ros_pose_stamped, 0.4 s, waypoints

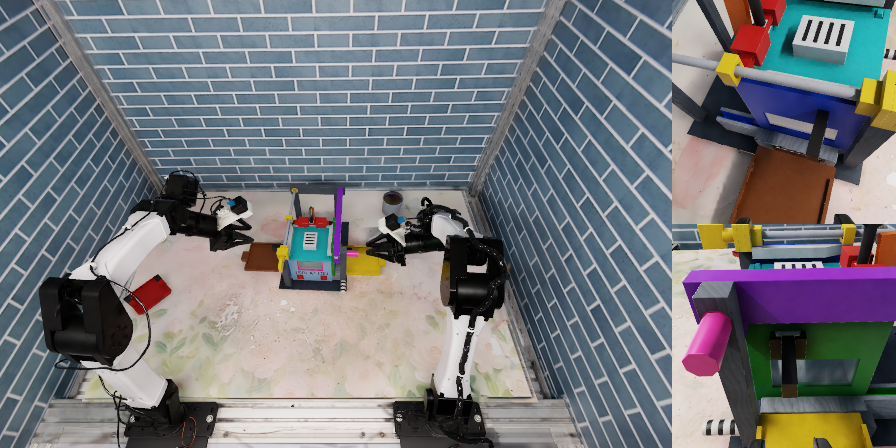R 386 -170 141, 4 96 -26, 100 -5 -1, 24. L 393 157 201, 26 -72 -64, -96 -26 -11, 39. Camera -120 -86 875, 63 1 -78, 0 -100 -2
right_pose: {position: {x: 0.3856, y: -0.1703, z: 0.1411}, orientation: {x: -0.576, y: -0.547, z: -0.438, w: 0.421}}
right_gripper: {position: 0.0241}
left_pose: {position: {x: 0.3933, y: 0.1572, z: 0.2015}, orientation: {x: 0.705, y: -0.570, z: 0.362, w: 0.216}}
left_gripper: {position: 0.0393}

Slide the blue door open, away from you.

right_pose: {position: {x: 0.3857, y: -0.1703, z: 0.1412}, orientation: {x: -0.575, y: -0.548, z: -0.439, w: 0.420}}
right_gripper: {position: 0.0237}
left_pose: {position: {x: 0.3834, y: 0.1632, z: 0.1737}, orientation: {x: 0.669, y: -0.560, z: 0.377, w: 0.312}}
left_gripper: {position: 0.0406}
